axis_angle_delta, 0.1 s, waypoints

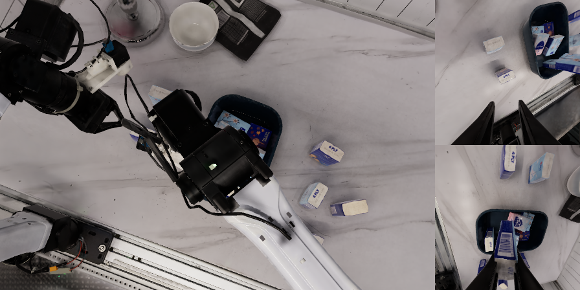R 239 51 176, 19 13 -97, 98 4 20, 18. L 253 248 174, 11 -35 -93, -33 -90 29, 39. Camera 145 0 751, 20 7 -98, 34 -94 0

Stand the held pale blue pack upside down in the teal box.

right position: -2.8 -0.7 -1.0; rotation: -0.54 0.78 -0.33 13.6; gripper: 1.4
left position: -0.6 0.1 -0.1; rotation: 0.31 0.95 0.03 1.2; gripper: 4.0
